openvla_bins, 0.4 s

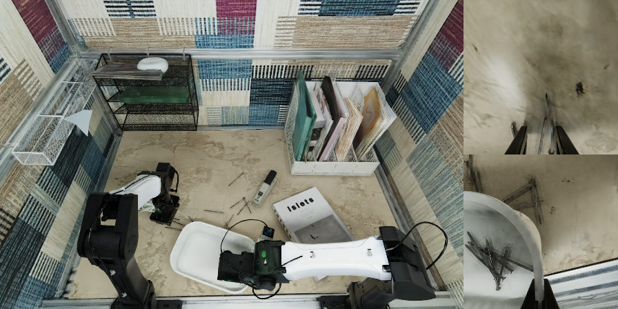R 60 331 742, -4 38 92, 94 33 -9, 5. L -221 233 929, 1 64 76, 28 -74 62, 28. Camera 886, 0 -62 -78

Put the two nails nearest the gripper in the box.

128 128 128 128 128 128 0 128 128 129 128 126 128 0
